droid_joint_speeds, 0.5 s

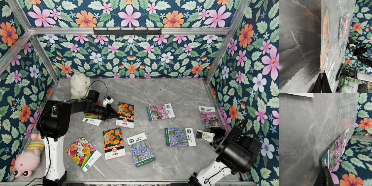R joints -45 100 26 31 -37 -114, 312 -476 21, 83 1 -55, 55 -9 83, 3. L joints -12 126 77 -21 60 -22, 396 78 40, -1 -88 -48, -1 -48 88, 2. Camera -118 -56 885, 63 0 -77, 0 -100 0

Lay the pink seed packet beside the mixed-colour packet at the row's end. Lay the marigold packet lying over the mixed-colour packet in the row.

[0.00, 0.00, 0.00, 0.00, -0.01, 0.00, 0.70, -0.01, 0.00, 0.00, -0.01, -0.05, 0.00, 0.69]
